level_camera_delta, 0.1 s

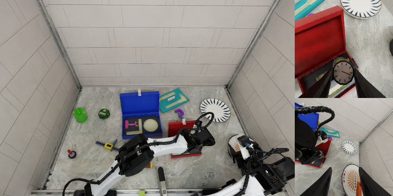R 396 650 298, -10 35 93, 89 -39 24, 62. L 259 816 393, 30 79 54, 91 -6 -42, 49. Camera 886, 1 76 65, 100 -1 0

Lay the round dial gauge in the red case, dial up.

R533501501492526513499 L498520508505498503494
